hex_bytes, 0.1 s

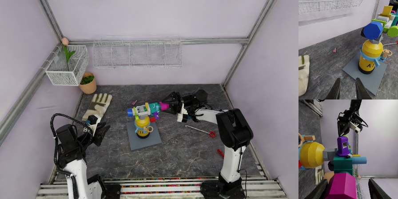R 75 608 456, -96 -2 -27, 2 -100 1, 67. L -213 649 361, 56 29 77, 81 1 -59, 23. Camera 878, 0 77 63, 100 0 0

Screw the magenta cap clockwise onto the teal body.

8008008008027FE80B42A800800800800800800C1C
